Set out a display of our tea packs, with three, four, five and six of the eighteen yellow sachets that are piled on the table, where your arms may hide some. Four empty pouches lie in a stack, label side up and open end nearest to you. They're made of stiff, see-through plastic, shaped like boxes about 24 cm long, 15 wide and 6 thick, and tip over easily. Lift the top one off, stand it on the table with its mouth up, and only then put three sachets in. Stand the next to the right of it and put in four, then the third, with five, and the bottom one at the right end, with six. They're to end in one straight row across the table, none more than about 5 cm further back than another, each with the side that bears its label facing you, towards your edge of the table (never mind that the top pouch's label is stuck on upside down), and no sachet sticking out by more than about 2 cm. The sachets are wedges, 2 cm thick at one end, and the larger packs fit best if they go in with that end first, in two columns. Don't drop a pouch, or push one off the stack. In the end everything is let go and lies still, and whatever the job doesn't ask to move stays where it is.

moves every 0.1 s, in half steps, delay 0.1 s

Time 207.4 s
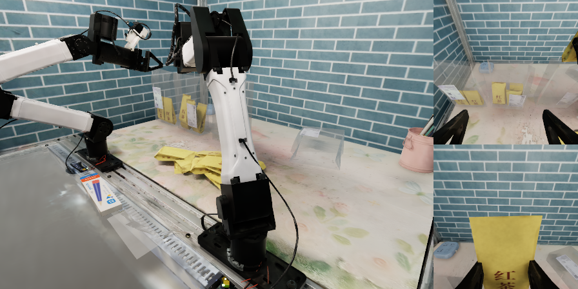C523 R507514484565503576576499435049 L447521485565526571574500433088

R501526504508510506490
R501522504508508506490
R501518504510506505490
R500518503508506503490
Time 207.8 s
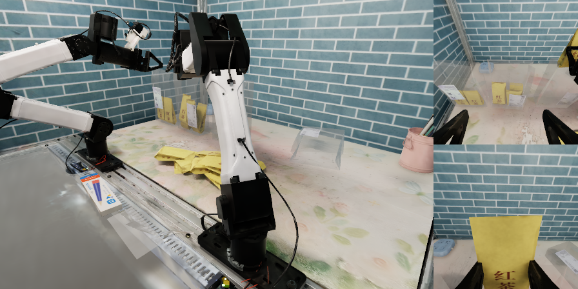C523 R507519485566504575575498434049 L447521485565526571574500433088

R500518503508506503490
R500520503506506503490
R501522501506506503490
R501524501506506503490
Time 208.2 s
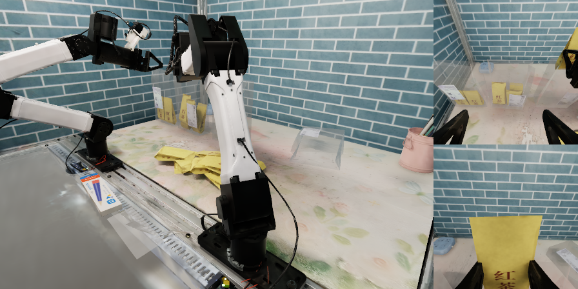C523 R507521486566505575575497434049 L447521485565526571574500433088

R501522501506506503490
R503518500506506503490
R504516499506506503490
R504512499507506504490
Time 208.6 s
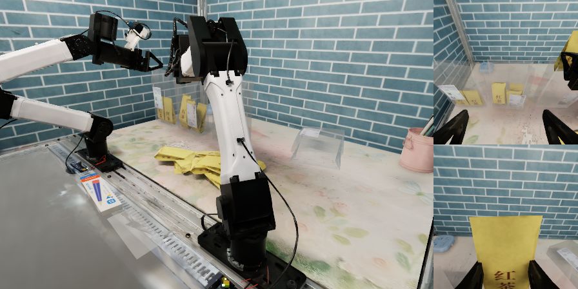C523 R506523486566505575575496434049 L447521485565526571574500433088

R504512499507506504490
R504512499508506503490
R504512499507506502490
R504508499504504502490
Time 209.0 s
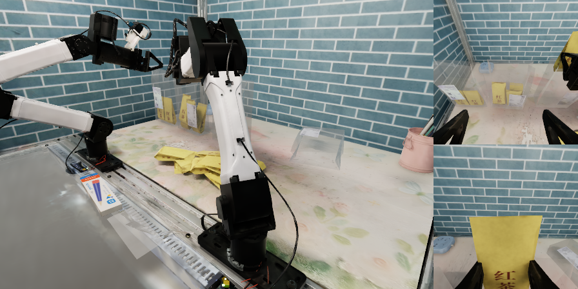C523 R506523487567505574574498433049 L447521485565526571574500433088

R503504497
hold
hold
hold
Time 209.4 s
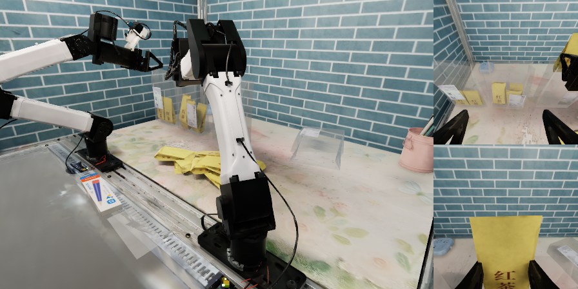C523 R507524486568504573573499432049 L447521485565526571574500433088

hold
hold
hold
R500498500500500500533
R500498500500500500533
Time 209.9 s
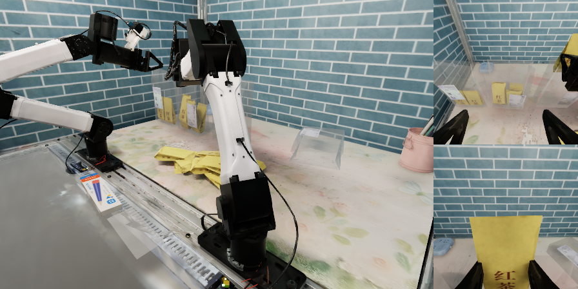C523 R507524486568504573573499432054 L447521485565526571574500433088

R500498500500500500522
hold
hold
hold
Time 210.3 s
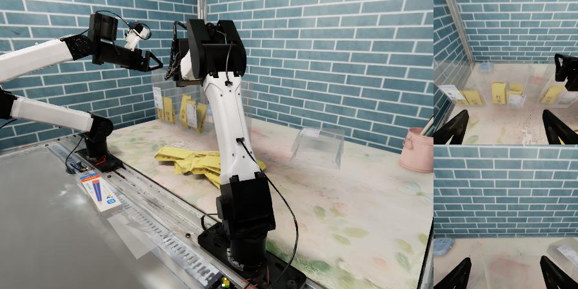C523 R507524486568504573573499432081 L447521485565526571574500433088

R492480491
R485460484
R478454471487492495500
R478444460479486492500
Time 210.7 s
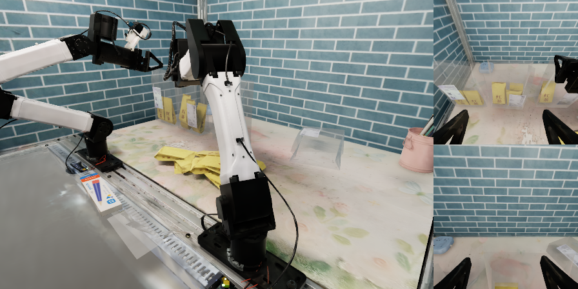C523 R505525486568505574574497432081 L447521485565526571574500433088

R486450450471478489500
R492470447464472488500
R492506447455468485500
R489532450450466484500
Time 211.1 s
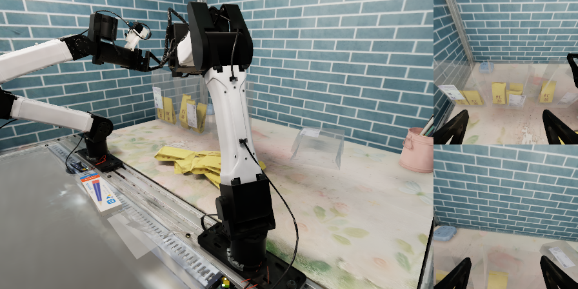C523 R503519478560513579580485442081 L447521485565526571574500433088

R487546446447464484500
R489544442448464486500
R491540435449462487500
R492536430451462489500
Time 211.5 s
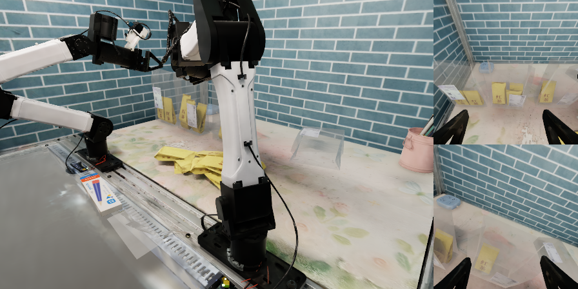C523 R501526470550528582585469458081 L447521485565526571574500433088

R494536426449462490506
R495540425449462490506
R497544421449460493500
R497548418449460493500
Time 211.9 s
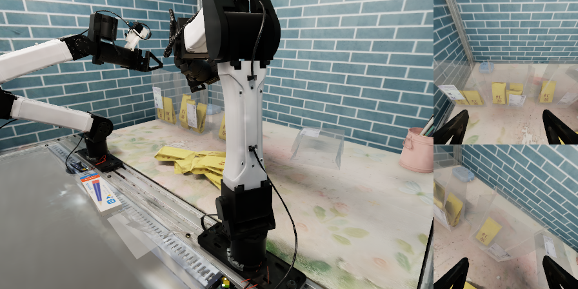C523 R499532460537545581589458482087 L447521485565526571574500433088

R501548417449460493500
R500546415449460493500
R500550412448460494500
R500550409448460494500
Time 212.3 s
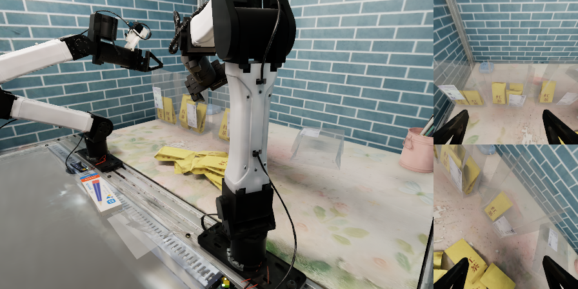C523 R499539446524564573588455511087 L447521485565526571574500433088

R500554407446460496505
R498554405446460496505
R500556404448460494500
R499558402448460494500
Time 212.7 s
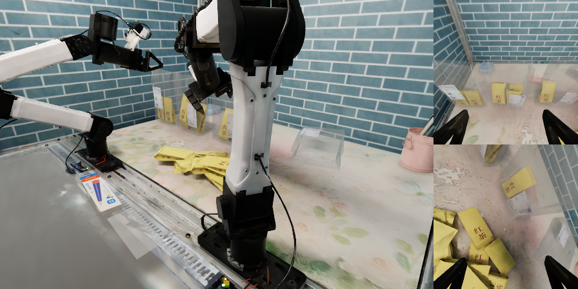C523 R499546436515578561584457533091 L447521485565526571574500433088

R500562401449460493500
R500562404449458493500
R503564407451458492500
R504564411451458492500
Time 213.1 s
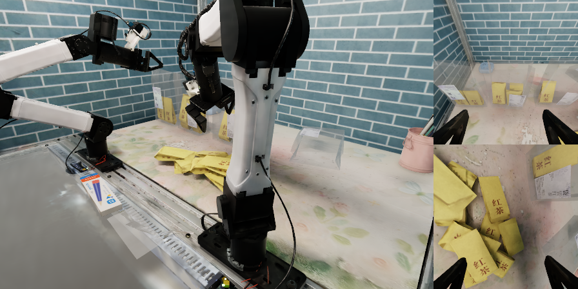C523 R499555423510590543574464556091 L447521485565526571574500433088

R504570417452460490500
R504572425454462492500
R503560442462472495500
R501558458465480495500
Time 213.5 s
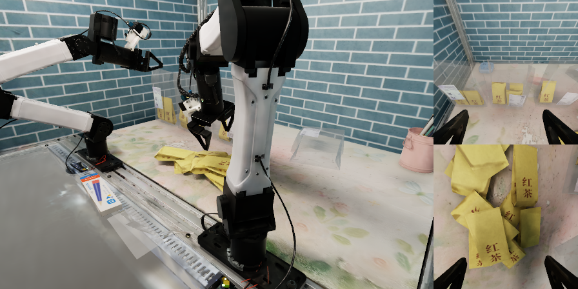C523 R500565413510596526561474574091 L447521485565526571574500433088

R502552470469486496500
R502550473470490498500
R502538476475492499500
R502530479479494501500
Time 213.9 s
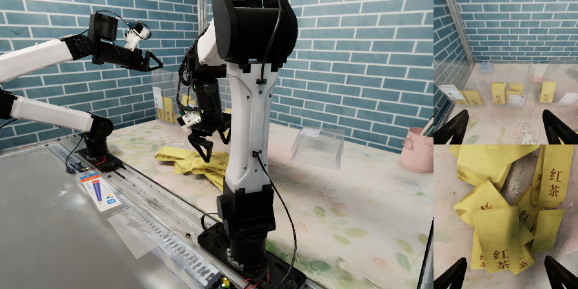C523 R500573411512598515556481580091 L447521485565526571574500433088

R502526482480496499500
R502524482482498501500
R503522483482498501500
R502512484486498502500
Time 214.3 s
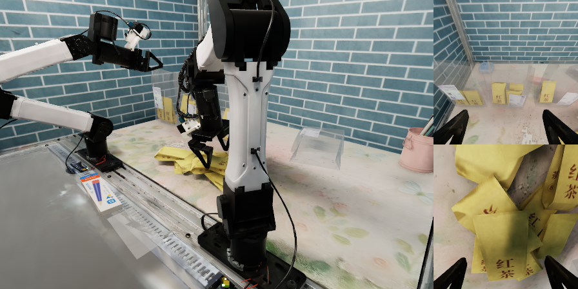C523 R500577410513599510555485582091 L447521485565526571574500433088

R500512486487498501500
R500514486484498501500
R502516487484498501500
R500510489487498501500
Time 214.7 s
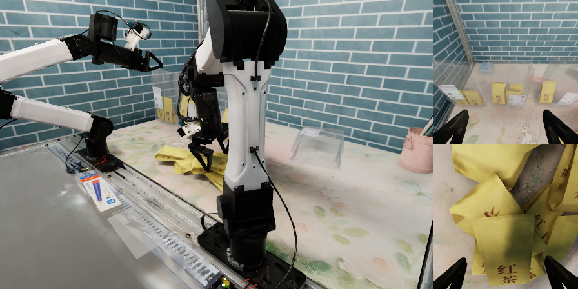C523 R500579410514599506555487582091 L447521485565526571574500433088

R499500490491498503500
R500496492493498504500
R500496492493498504500
R500496492493498504500
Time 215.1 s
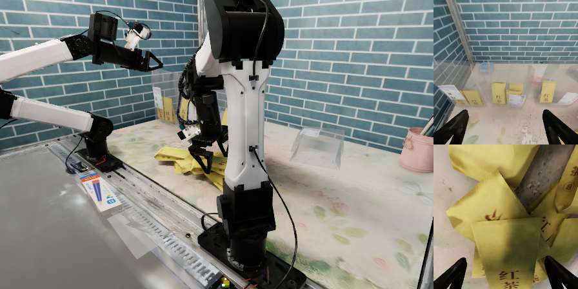C523 R500581409514599504555488583091 L447521485565526571574500433088

R500496492493498501500
R500498492493498501500
R500500492
R502502493
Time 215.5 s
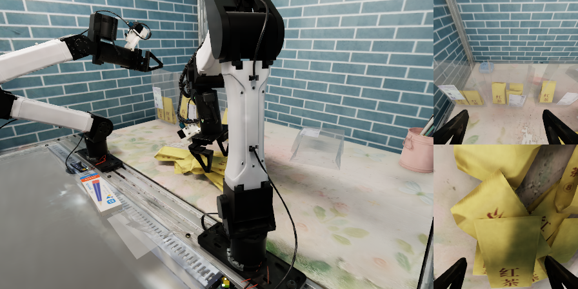C523 R500580409513599503554491583091 L447521485565526571574500433088

R502500496
hold
hold
hold
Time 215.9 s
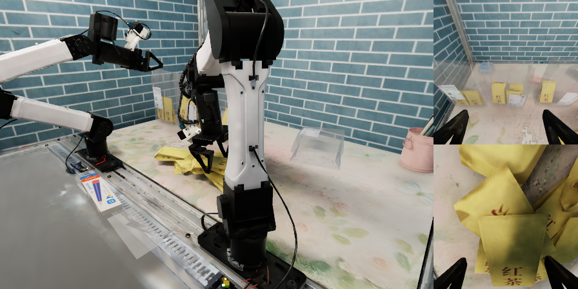C523 R500580408513599501554492584091 L447521485565526571574500433088

hold
R500502503
R500506503
R500506503501500499460
R500504503503500500460
R500502503503500500466
R500502503503500500484
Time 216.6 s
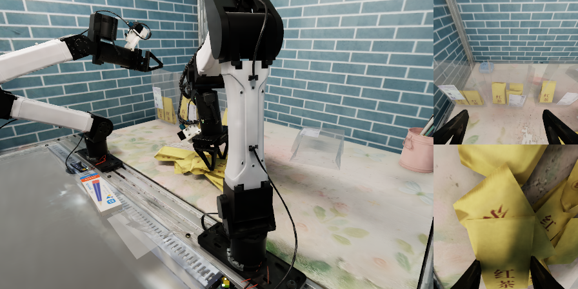C523 R500580408513599500554493584055 L447521485565526571574500433088

R500502503503500500486
R500502503503500500487
R499502501503500500487
R500502500501500499487
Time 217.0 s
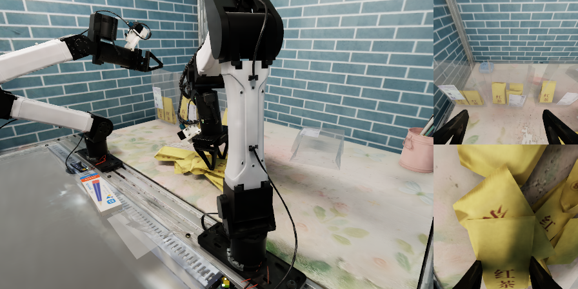C523 R500580408513599501554492584053 L447521485565526571574500433088

R501484499507500502490
R501466499514502503490
R501438499527504505490
R503416500535506508490
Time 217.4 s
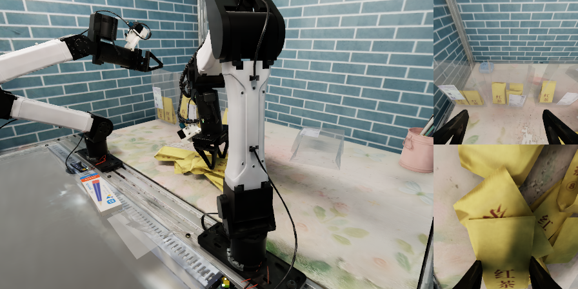C523 R500577409511599506554489583053 L447521485565526571574500433088

R506410503542514510490
R508414506544520508490
R510426507544526508490
R510430513544530508490
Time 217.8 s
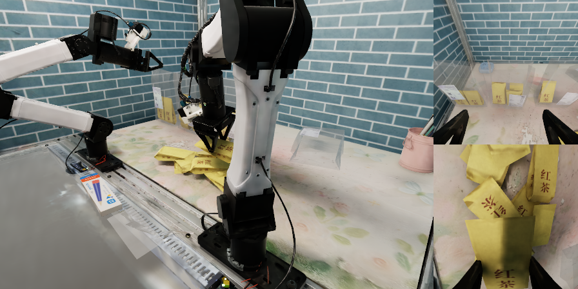C523 R501565409507597524559476577053 L447521485565526571574500433088

R514432520545532510490
R513430529548534510490
R513428537549534511490
R513428543549534511490
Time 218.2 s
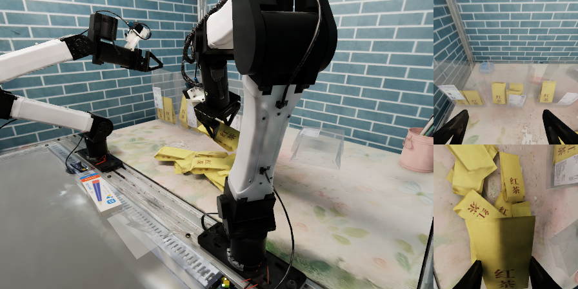C523 R503554411507589545572464560053 L447521485565526571574500433089

R513426554552536511490
R514426561552536511490
R514424573555536511490
R515420580555536511490
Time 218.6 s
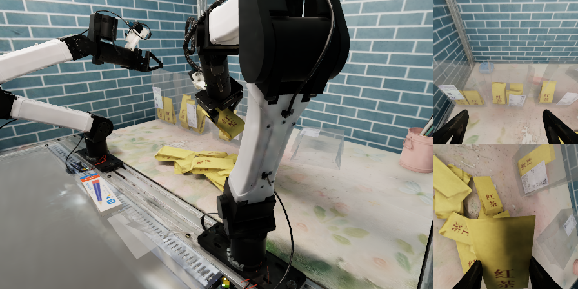C523 R504547417511580559580458543053 L447521485565526571574500433089

R514414588558536512490
R514410594559536513490
R514404599562534513490
R514392602565534513490
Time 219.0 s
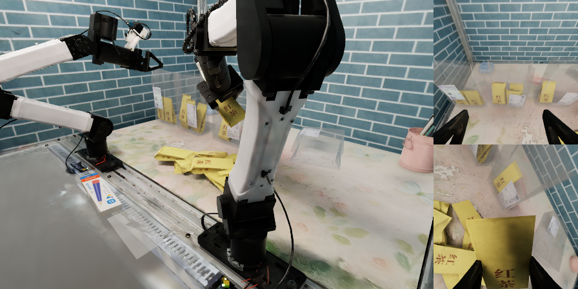C523 R506540428518567572586454522053 L447521485565526571574500433089

R516382601569534515490
R517376597570532516490
R520374588572532518490
R520370580573530519490
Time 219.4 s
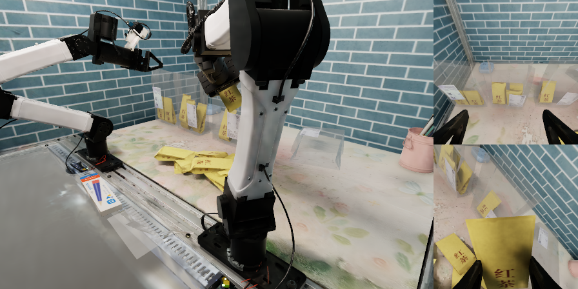C523 R507531441525550583589454501053 L447521485565526571574500433089

R521370574572530520490
R524368569571532523490
R528372564570534525490
R532376560569534526490
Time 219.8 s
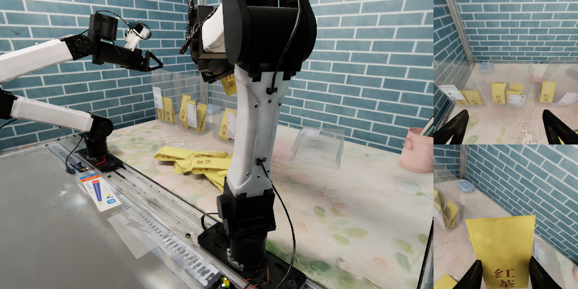C523 R508521452532530590591462481053 L447521485565526571574500433089

R534388559566536529490
R535398558563538531490
R532414558560540534490
R534428556557542537490
